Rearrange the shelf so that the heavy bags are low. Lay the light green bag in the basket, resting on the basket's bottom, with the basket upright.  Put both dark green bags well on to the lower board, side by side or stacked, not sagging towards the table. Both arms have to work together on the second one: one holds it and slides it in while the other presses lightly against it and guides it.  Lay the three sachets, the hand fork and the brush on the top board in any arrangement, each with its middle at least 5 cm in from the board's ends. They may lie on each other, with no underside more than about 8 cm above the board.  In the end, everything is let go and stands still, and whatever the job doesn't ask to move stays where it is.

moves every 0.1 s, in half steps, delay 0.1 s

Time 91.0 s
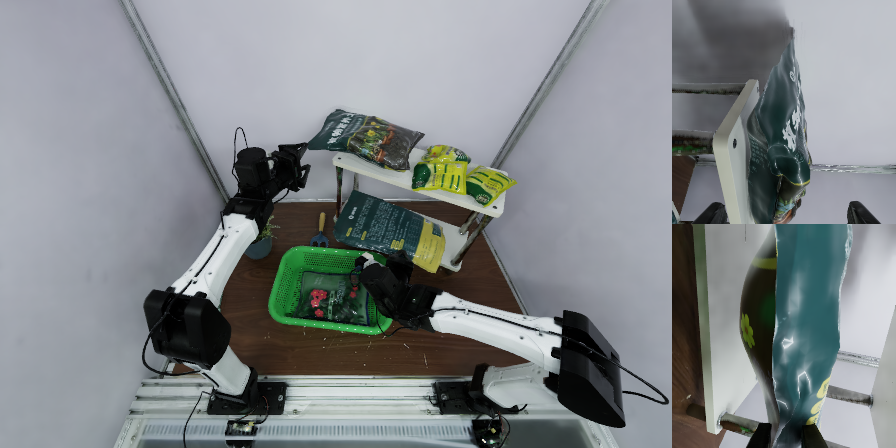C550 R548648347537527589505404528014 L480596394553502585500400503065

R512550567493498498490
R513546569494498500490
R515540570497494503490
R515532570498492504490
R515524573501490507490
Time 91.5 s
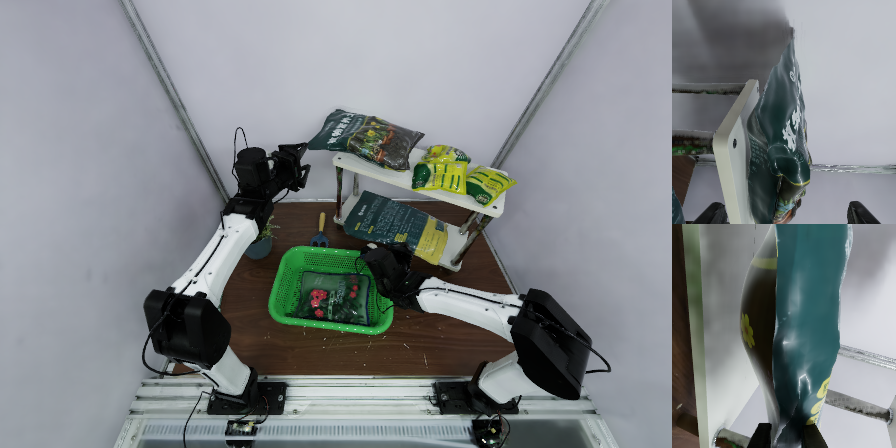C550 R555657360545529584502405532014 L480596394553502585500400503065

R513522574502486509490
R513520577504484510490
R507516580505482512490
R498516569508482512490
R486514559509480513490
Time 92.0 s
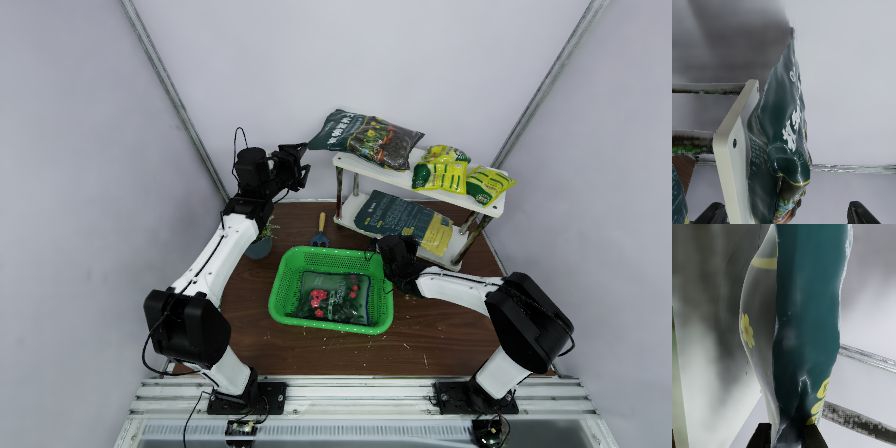C550 R565665371549532581500407537014 L480596394553502585500400503065

R472502544513480515490
R466500534513478518490
R465498526512478519490
R465498524510478518490
R465496521508478517490
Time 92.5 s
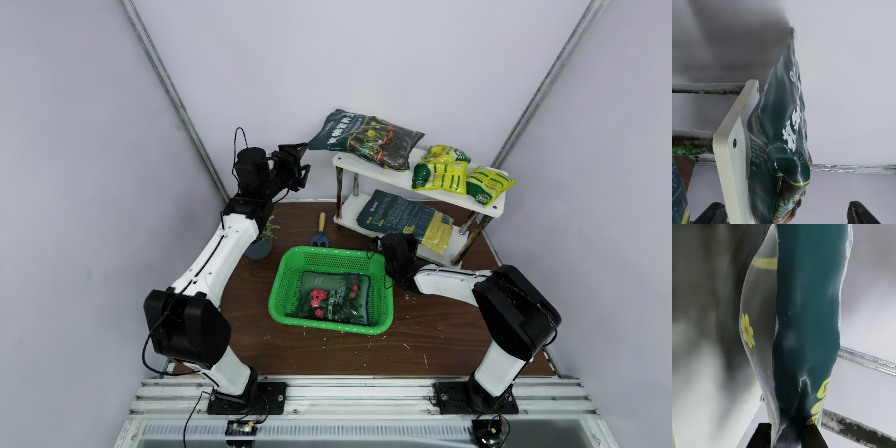C550 R566666374549530582499406535014 L480596394553502585500400503065

R466498519508480517490
R466498519508480517490
R466498519508480517490
R468498518508480517490
R468498515506480516490
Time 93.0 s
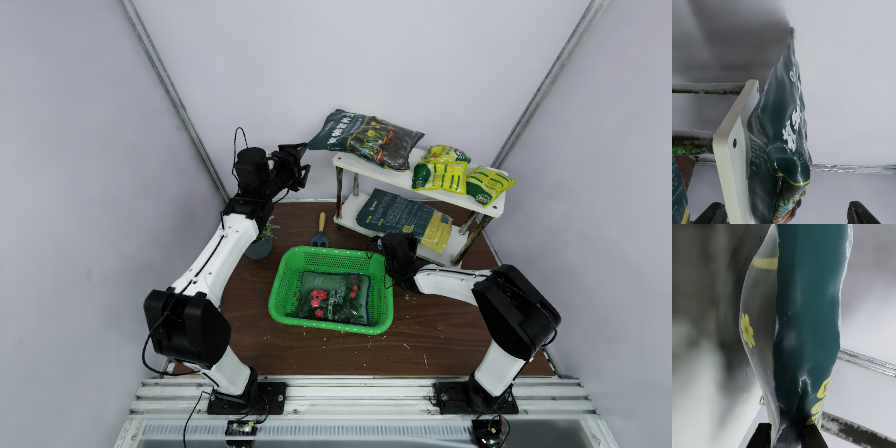C550 R565666375547530583500406533014 L480596394553502585500400503065

R472502511505482512490
R477504507502486509490
R484506503500490506490
R489506502498494504490
R493508501497494503490
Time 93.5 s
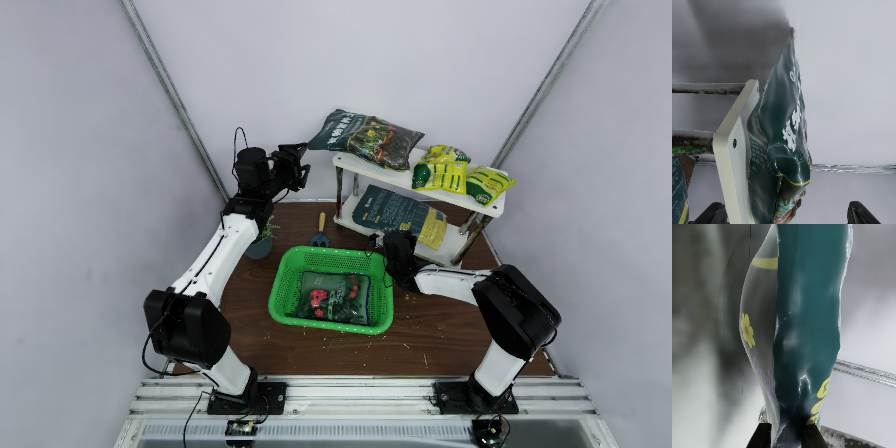C550 R563665377542529586503405531014 L480596394553502585500400503065

R494508500
R496508498
R496506498
R496506498
R496506498
R496506498
R496506498
R496506498
R496506498
R496506498
R497506500
R496506498497498500540 L509500516
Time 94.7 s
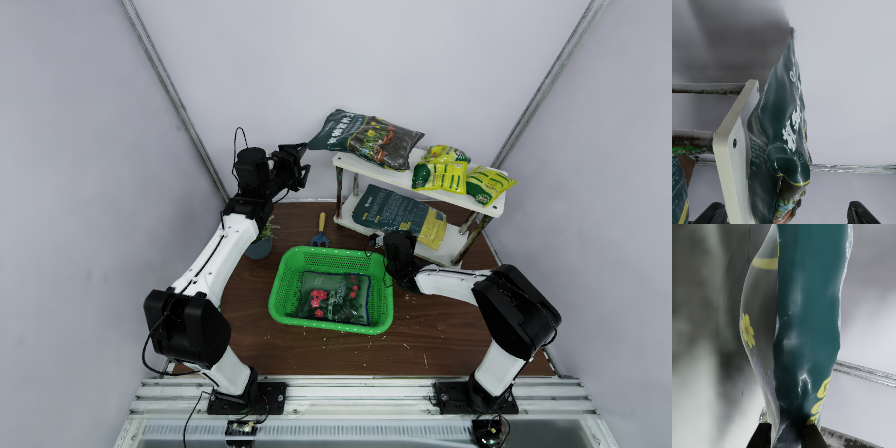C550 R563665377542529586503405530014 L480596394553502585500400503065

R497506497499498501540 L518502529
R502502496499502499535 L532502557
R513502491499508493508 L541510579497500503500
R515500492498510491500 L552518591
R515504492498508491500 L552526591494500503500
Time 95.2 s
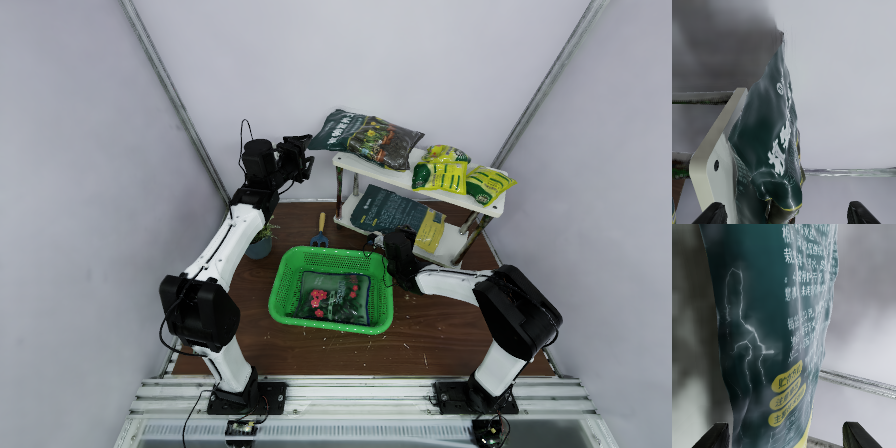C550 R560665377535531588506405531059 L485593404554500584499400500065

R512496481498508491500 L547526579493498504500
R509490468498508491500 L540526569493498504500
R503478446498506491500 L533518551496498504500
R499470431497506494500 L522512539
R500466416496506496500 L512508522
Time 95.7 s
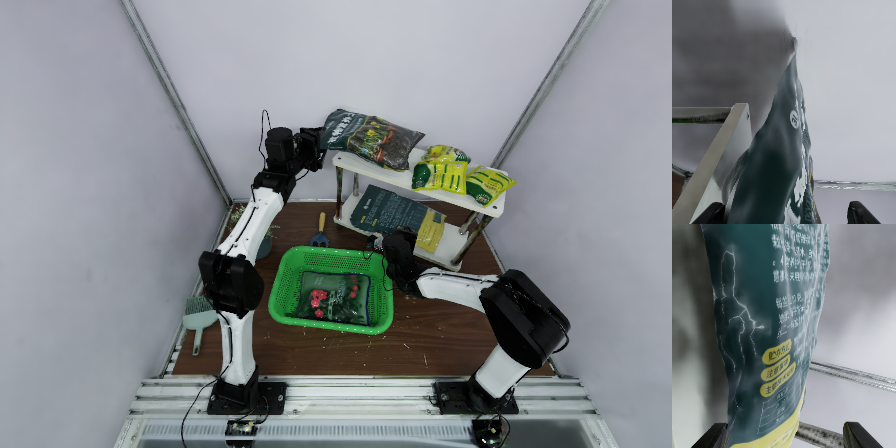C550 R559659371537528589505404528059 L492596417554503584500400503065

R506476408492506494500 L508508512
R527484395488506489500 L508506509501498501467
R546486386486506488500 L509506510501498501467
R564484380485502486500 L511498512504498502460
R576480381486498488500 L509484513510498499466
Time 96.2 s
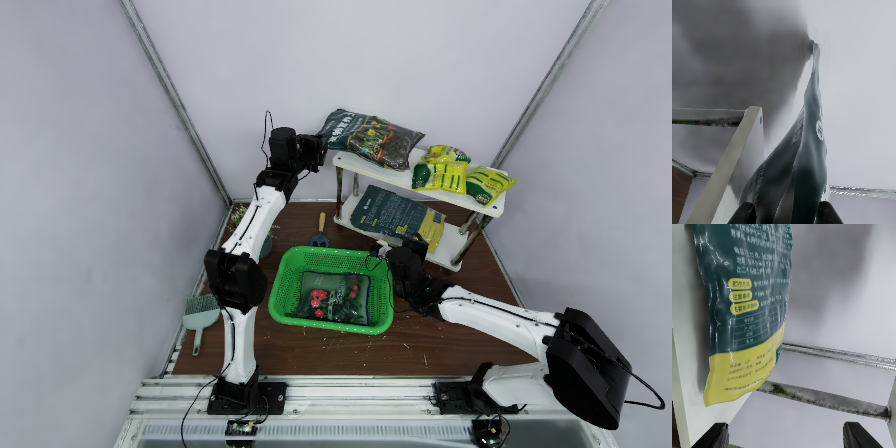C550 R561646352535526590509403525059 L493599418553507584501400508029

R584488390488484487485 L509482510510498499472
R586498401487470485485 L509484510510498499472
R576510423485456484478 L509484510511498498472
R560516444484448482486 L509484510511498498490
R545526457484440479480 L509484510511498498490
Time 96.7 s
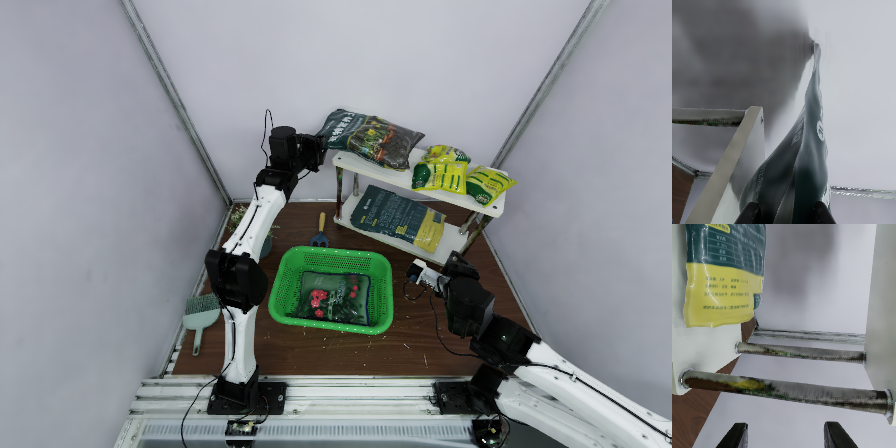C550 R581635331522520595512402518032 L493599418553508584502400508029

R528534462481432479487 L508484512511498498490
R515540463478424479482 L508484512511498498490
R498542462475416485488 L508486512511498498490
R476540465476412492486 L508480509511498498490
R472524460483414499493 L508472509511498498490
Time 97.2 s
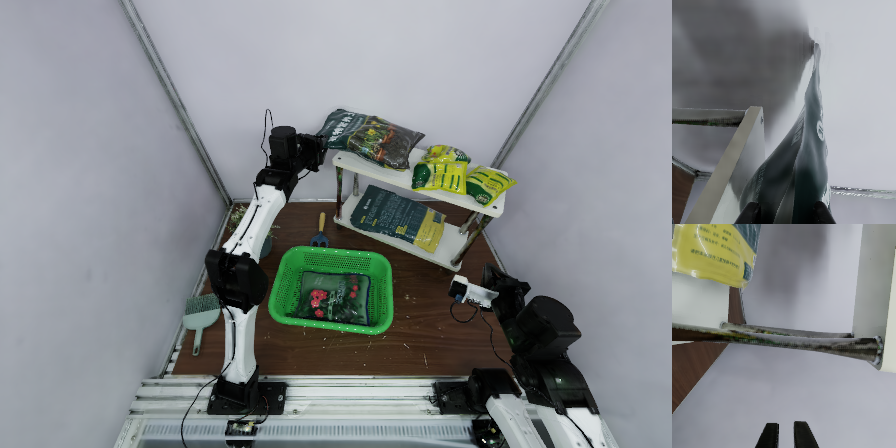C550 R597636325507523597500403523000 L493599418553508584502400508029

R461504465491424502500 L505460506511498498490
R449498473495434507500 L504448504511498498490
R439502483497444508500 L500432497516498494490
R433506491497454508500 L493418490520498490490
R456508493495472507500 L486402475529498485490
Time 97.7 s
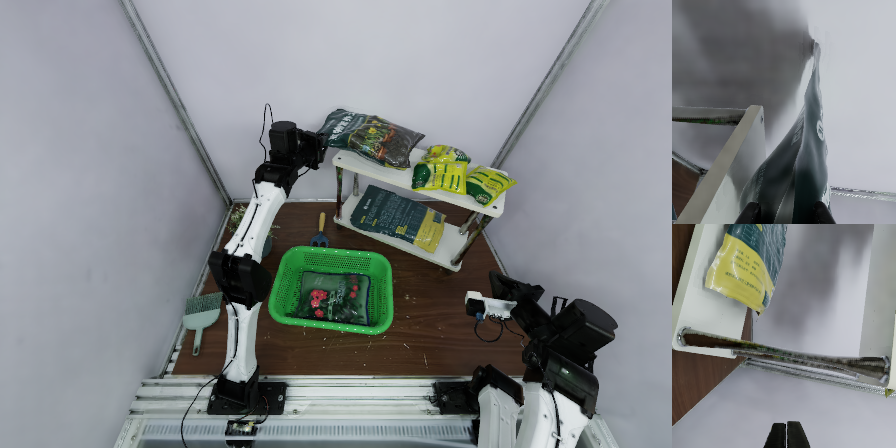C550 R596636321484525595493403524000 L493597418553511584505401511029

R475508496495482507500 L478382461534498481490
R482508498493486507500 L465376434537500478490
R489508499493492507500 L454364404538500477490
R494506500494496505500 L441364375538502477490
R499506499 L434366358537504478490
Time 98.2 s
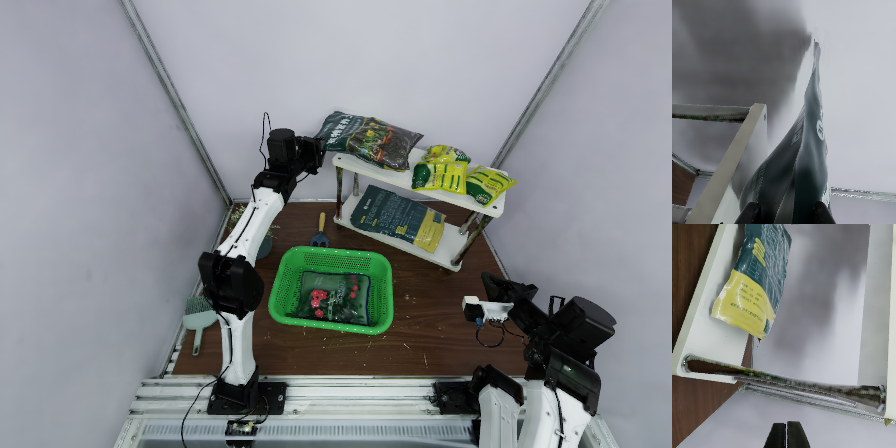C550 R592636321476527593493404526000 L489599412551509585501400510029

L437370352537506475490
L443374353537508472490
L450378354536510471490
L454382353534512469490
L455382352536514471490
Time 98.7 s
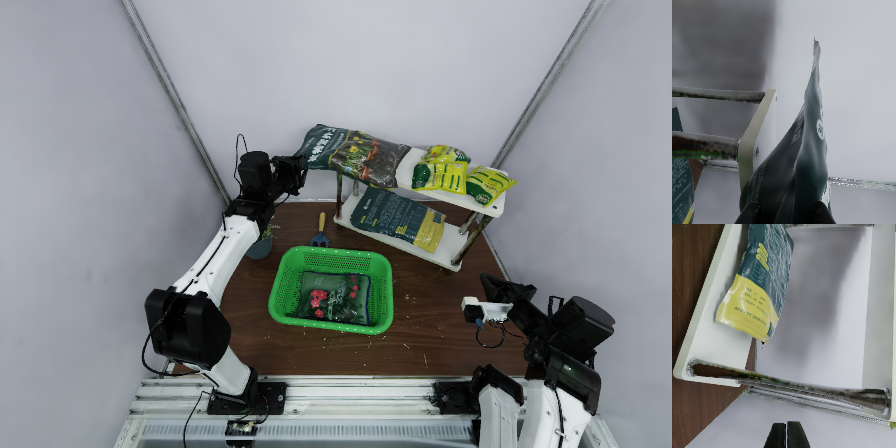C550 R592637320475527593494404526000 L476601391549508587498401510029

L458382349537514469490
L467388347538516471490
L473384344543516470490
L492396348547516468490
L509402352548516467490
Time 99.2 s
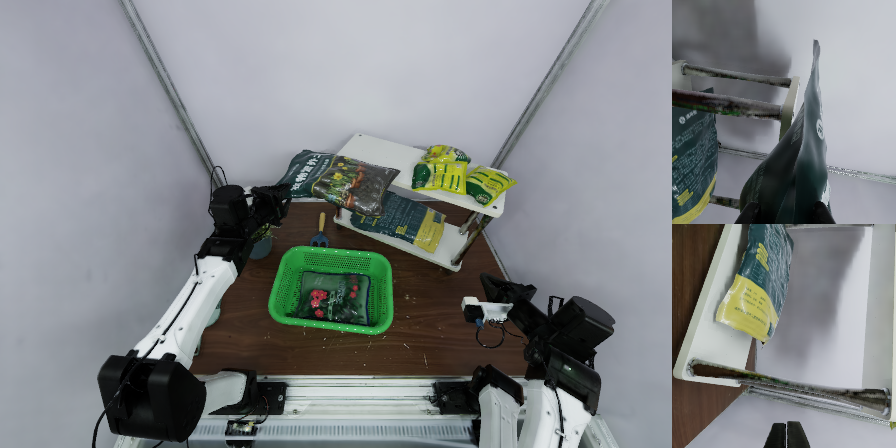C550 R592637320475527593494404526000 L467611369549512586494401516029

L535418372551514467490
L554434390551514470490
L570448410550512471490
L569454427550506471490
R479490497 L561450442551500470490
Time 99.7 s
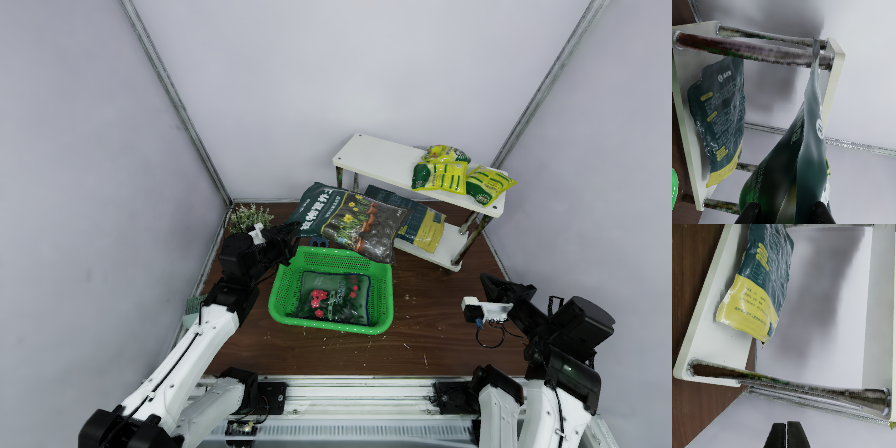C550 R592637320475527593494404526000 L478632351556514582496402519029

R454480493 L554438452556494466490
R417462486 L555416475559492461490
R405448481503508500500 L561400499559492455490
R409442482500520503500 L565376530559492449490
R432442494501540504500 L565354549560492444490
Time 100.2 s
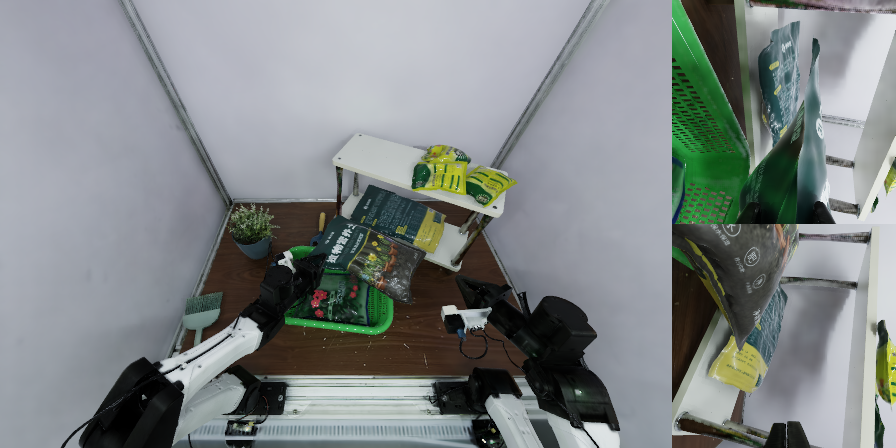C550 R566631314454527585486404524000 L494656345556522580508403521029

R441448518501556504500 L563328561561492440490
R423448529503560503500 L568302573561494437490
R426460558511568506500 L558302564558496439490
R449472587519578510500 L545304553556496439490
R491482594522576515500 L527304530553498439490
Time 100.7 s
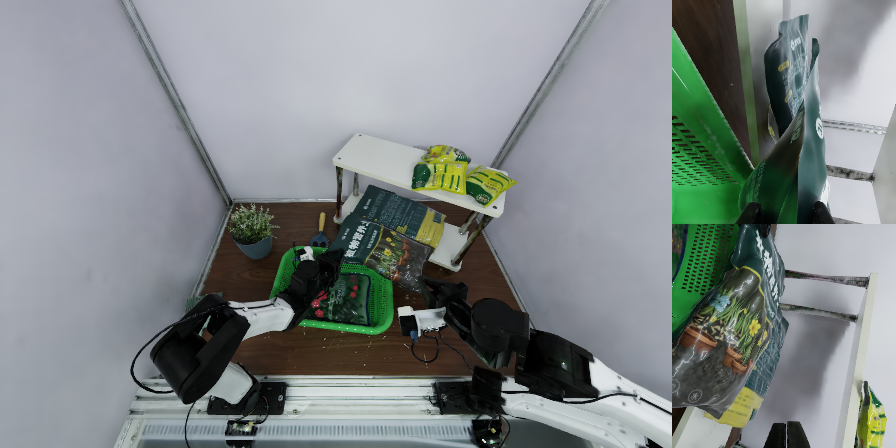C550 R546630319473534590483406530000 L505661357554519582508402517028

R503474575523558520500 L518302517551500440490
R512460543521538524500 L509306510550500442490
R513462523516524521500 L508306509548500440490
R512468511511514515500 L508306509548500440490
R511474506508510512500 L507306507548500440490
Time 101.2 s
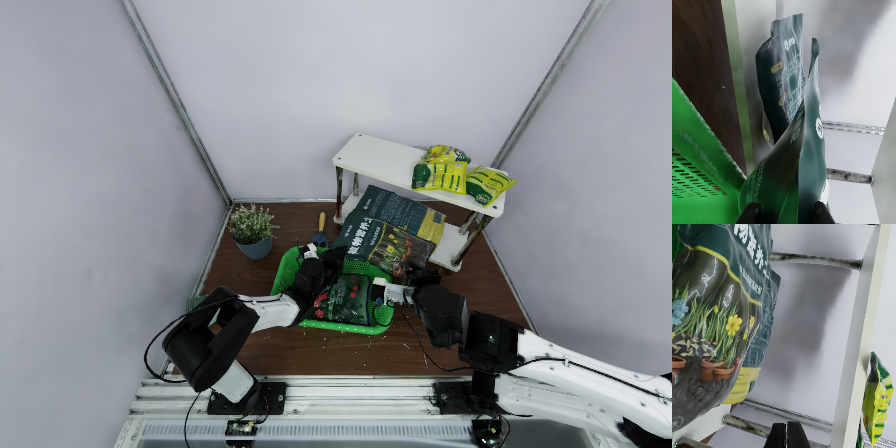C550 R545630328492527596493404526000 L507660358554517582507401515028

R508478506505508509500 L505312506547500442490
R507480505507506507500 L503328500544502444490
R505484503505506506500 L499350493539504451490
R504492502 L496372490536504459490
R503496500 L495392488533504468490
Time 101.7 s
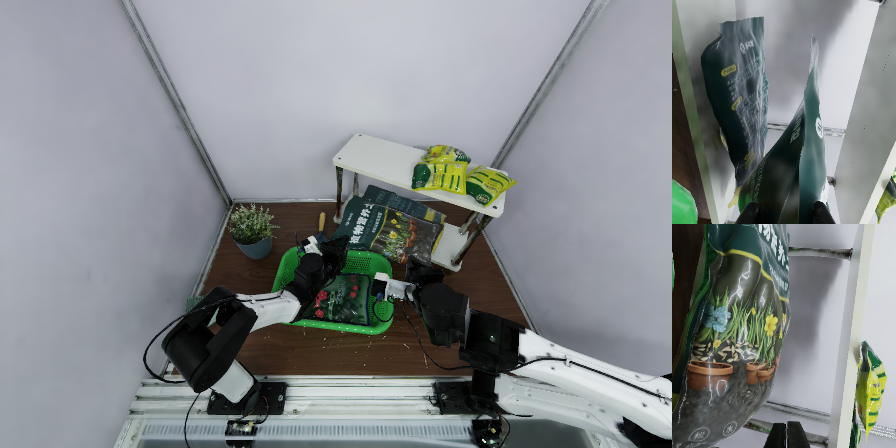C550 R546627328494524597497403524000 L508649360554503584494400507028

L496408490528502475490
L495426491525502480490
L495442494521500484490
L496454496518500490490
L496464498516498491490
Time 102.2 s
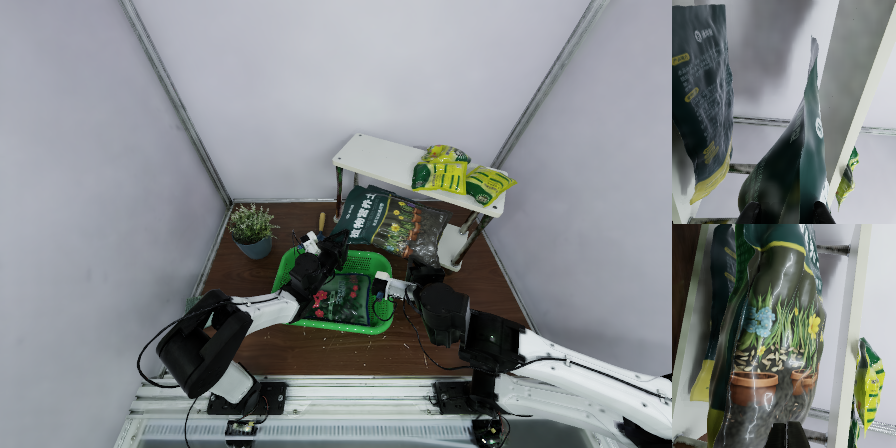C550 R546627328495523597497403523000 L508641359555493583486401501028

L494468500515498492490
L494468500513498491490
L496468498513498491490
L496468498513498491490
L496468498513498491490
L496468498513498491490
L496468498513498491490
L496468498513498491490
L496466498513500491490
L497466497513500491490
R505510512 L497470500512500492490
R513520523 L501472501513500494490
R522536542 L504476510513502496490
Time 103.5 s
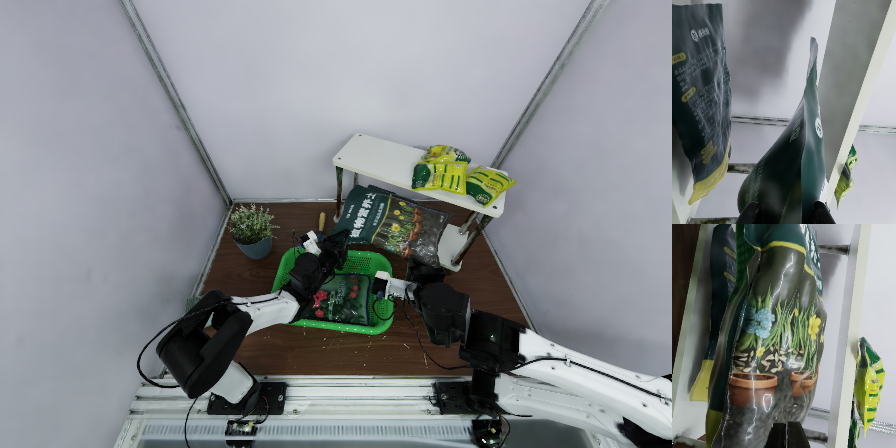C550 R547627330496523597499403523000 L508641359555493583487401500028

R524556554 L509482516513504496490
R525564564499492496500 L516484526511504498490
R522558569500488497500 L518486535511504498490
R520542573501486499500 L525482542512504495490
R522532575501486499500 L532476547510504493490
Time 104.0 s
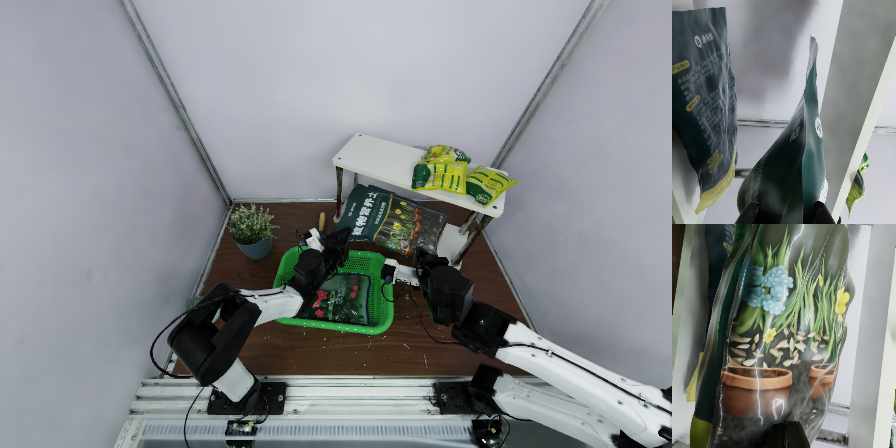C550 R556636343499524597500403524000 L511644365555495583491400500028

R523526568500488497500 L541472546510506491490
R521524559499488496500 L543466545511508488490
R517522552499486496500 L541466546511508488490
R517520552497488494500 L540466545509508486490
R518518553497488494500 L543464545509508486490
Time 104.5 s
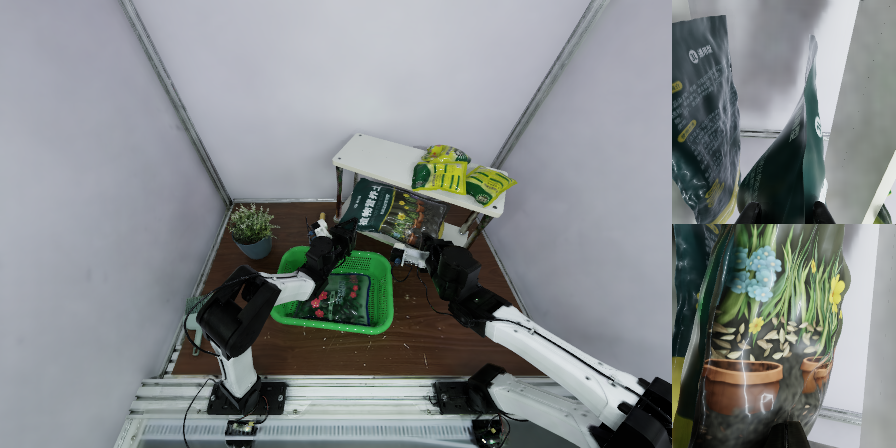C550 R565638356499524597501403524000 L517646376554496584492400500028

R517514555499488496500 L543464545509508486490
R517512555499488496500 L543462545509508484490
R517512555499488496500 L542462543509508484490
R517514555499488496500 L542464543508508485490
R518514553499488496500 L542464543507508483490
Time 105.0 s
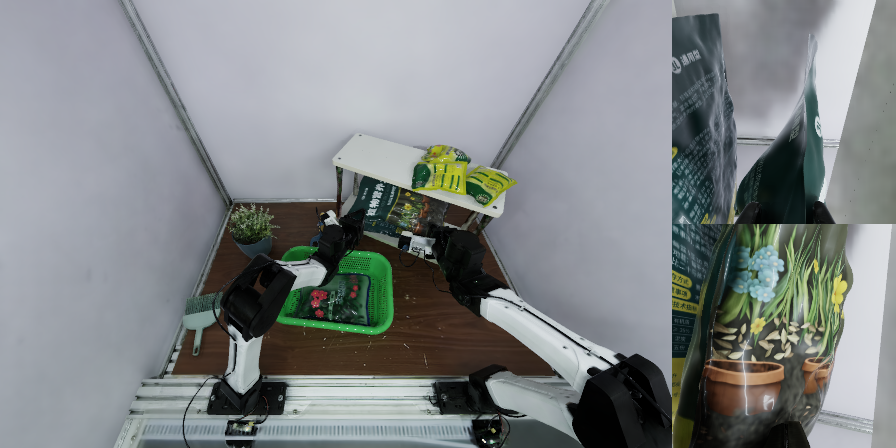C550 R572638367499524597501403524000 L524646387554495584492400499028

R517518549497490497500 L542472540507508483490
R516524548497490497500 L539478537504508483490
R507532534497490497500 L531492529501508483490
R499536525497490497500 L524502521498508483490
R492536512497490497500 L519508512494506484490
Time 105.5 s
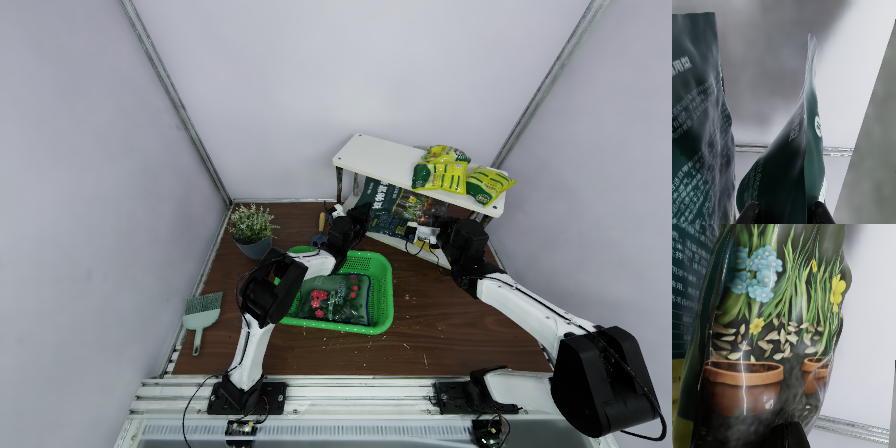C550 R577641376499524597501403524000 L530650396554496584490400501028

R488536508499490496500 L515510508491506487490
R490532504500492497500 L512504505491504490490
R493534501500494497500 L511502503490504492490
R495532497497494497500 L508498503493504493490
R495530497497494497500 L510494502496504493490
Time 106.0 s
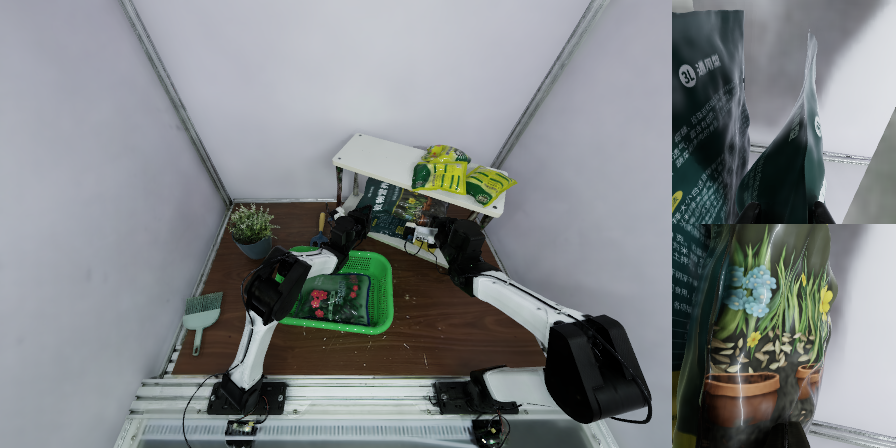C550 R577643377497523597501403523000 L531654397554501584489401508028

R495526497497494497500 L508492500500504492490
R496526496496494496500 L508486500502504490490
R496528496496494496500 L508484500503504492490
R496530496495496497500 L508484500503504492490
R497526497495496497500 L507484499503504492490
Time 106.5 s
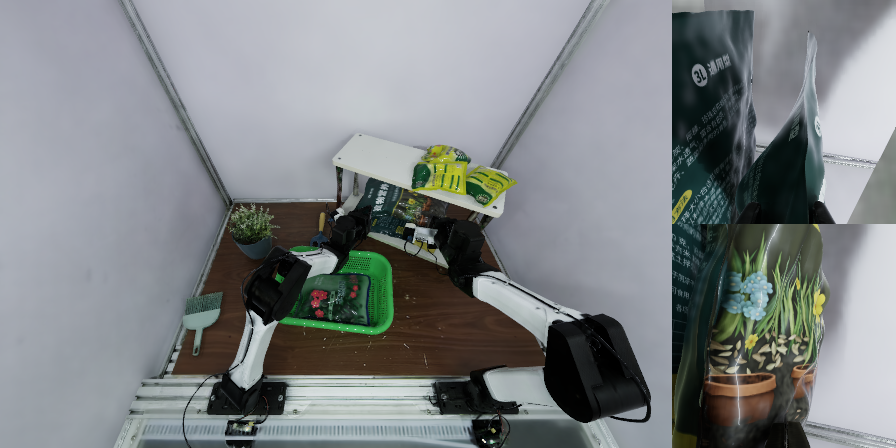C550 R576644377496524597500403524000 L531655397554503584489401510028

R499516499 L506486497505502493490
R499512499 L506482497505502493490
R499510499 L504480499506502495490
R499508499 L504478499506502495490
R500508497 L503478497507502493490
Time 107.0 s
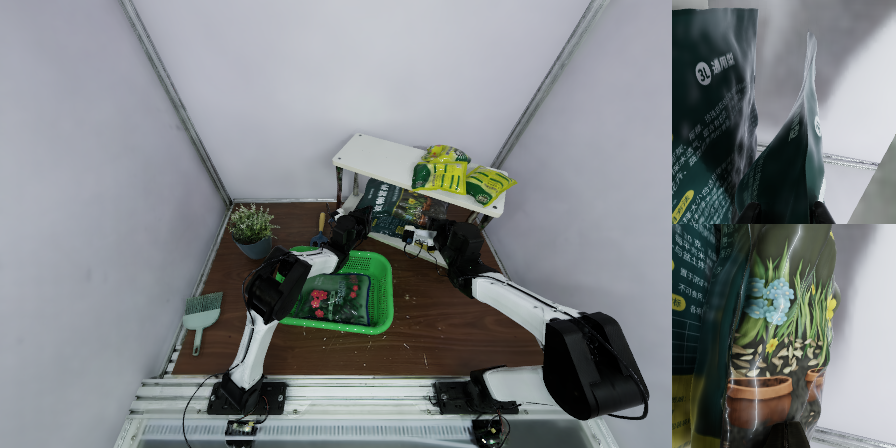C550 R576645377495524597499403524000 L531655397554503584488401512028

R500508497 L503480497507502493490
R500508497 L503480497507502493490
R499508499 L501480499507502493490
R499506499 L501480499509502495490
R500508500 L501480499509500495490
R500506500 L501480499509500495490
R499506499 L501480499509500495490
R500506500 L501480499509500495490
R500506500 L501480499509500495490
R501506499 L501478499509500495490
R500504500 L500480497509500495490
R500504500 L500478500509500495490
R500504500 L499480499509500495490
L499478499509500495490
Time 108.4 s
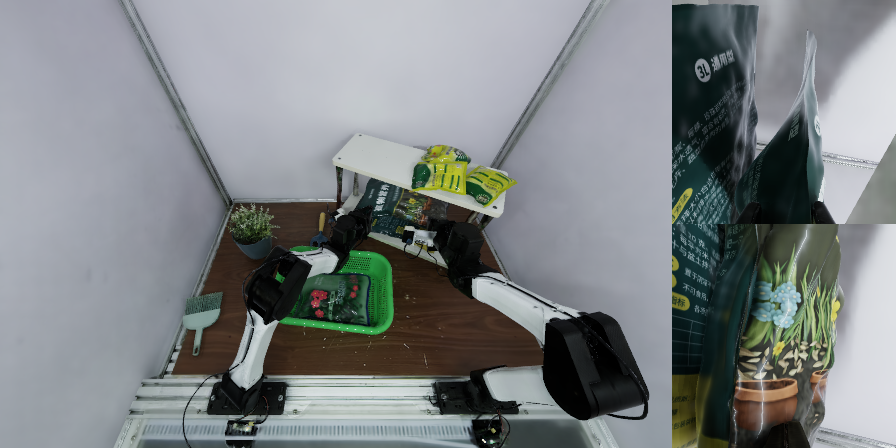C550 R576646377495524597499403524000 L531655397555503584488402512028

L499480499509500495490
R501496486 L504476499507500496523
R501490472 L508474500507500496523
R503478444 L508474500507500496520
R507464424 L506520497501500513500
R502456409498500504500 L500564497490498525500
R495446408495498510500 L494588503483494532500
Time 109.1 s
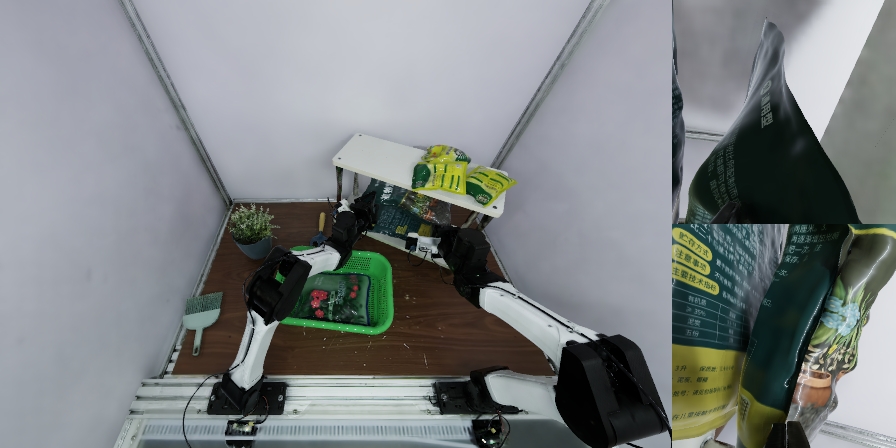C550 R577646366494530595498404529000 L534639397556483581470405501050

R484452410485496516500 L482594495483494534500
R479466411472496523500 L474598486480492537500
R469482418460494528500 L459596464480492537500
R463478420456494529500 L450586448480492537500
R455484423453494529500 L440570436482492540500
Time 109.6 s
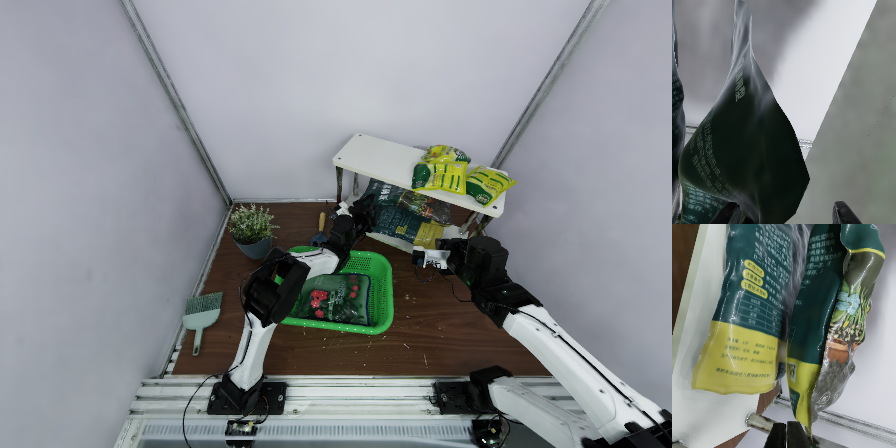C550 R573643350488548587506413549000 L531641391556485581471404502050

R447492424452496527500 L433562434485490543500
R438502432451498523500 L425578444482488570500
R431510441448498520500 L419604457476484596500
R429514457451502514500 L419628476470482622500
R427512466457504512500 L419650487463482635500
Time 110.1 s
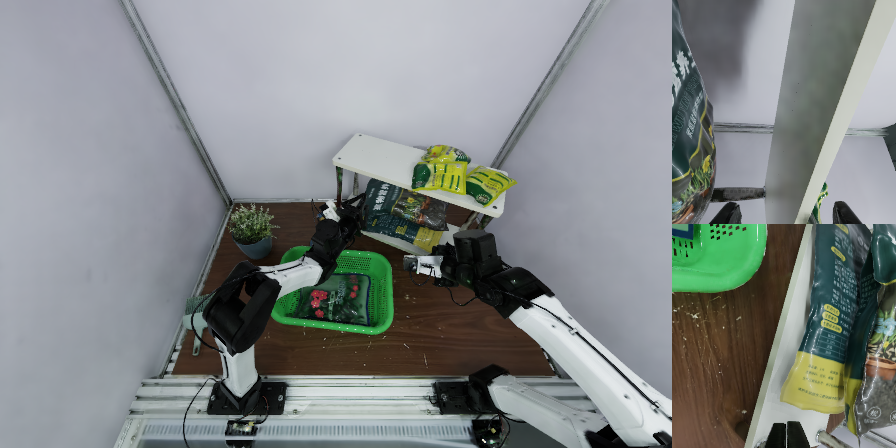C550 R561648338479575563511438578000 L521622378556482581483402490050

R426510478463504509500 L417678497457486644500
R427506485468506507500 L418694501452490650500
R427504493471508504500 L415702501451494652500
R422502494473508503500 L409704498449496653500
R422502497474508501500 L404712498448500652500
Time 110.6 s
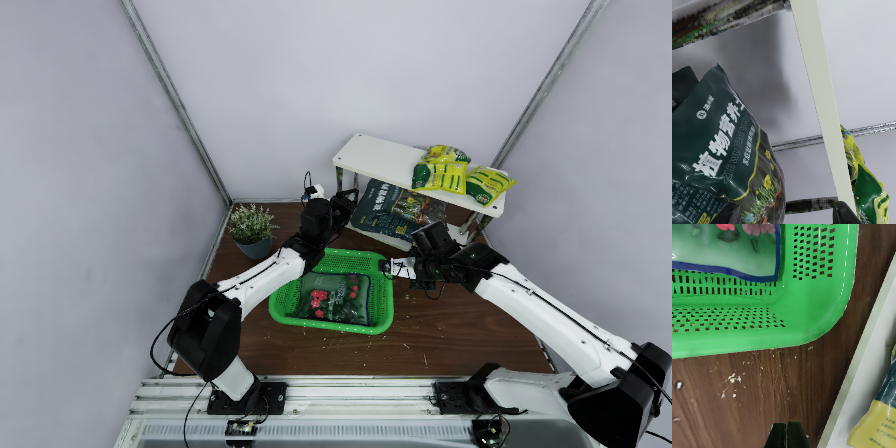C550 R546656334480590538510463592000 L512623381550512586538408491050

R424504496475508499500 L398718497444502650500
R422506494475508496500 L398740506438504650500
R424508493475508496500 L397770514430504649500
R432504494480506496500 L393798518421508649494
R442500493483506496500 L386804514414512647494
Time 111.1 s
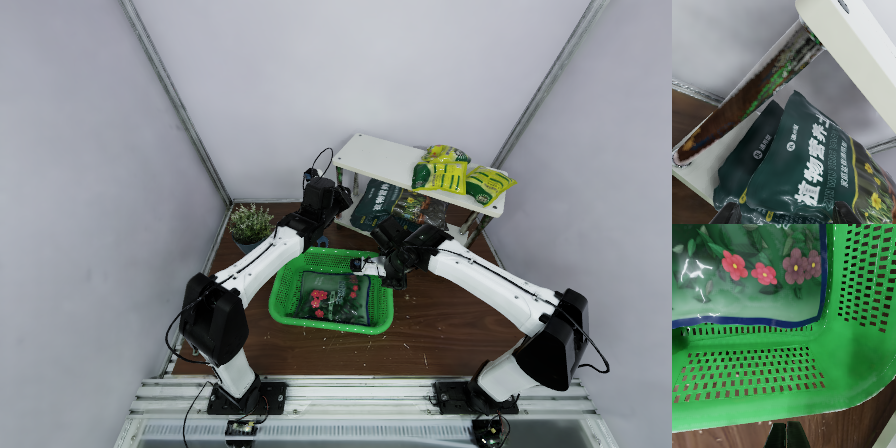C550 R531663333489598519510483598000 L504633391531542585582443498048

R462488494492504500500 L381790508409520638493
R476480497498504504500 L375774499407526630500
R489478499503502506500 L381746478408528613500
R487476504504502507500 L388728456410528597500
R485474508505500509500 L405692430418522579500
